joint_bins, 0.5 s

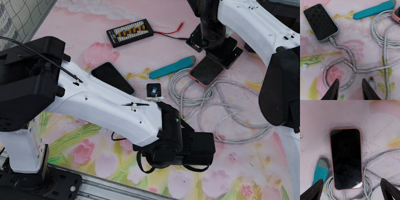R joints 36 139 130 -73 15 62, 430 -41 85, 24 -13 -96, -47 -88 1, 87. L joints -74 102 58 -52 -45 -95, 189 73 68, 63 26 -73, 34 -94 -5, 36. Camera -126 -15 720, 50 15 -85, 26 -96 -1

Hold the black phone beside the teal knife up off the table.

128 128 128 128 128 128 253 103 160 144 118 110 101 100
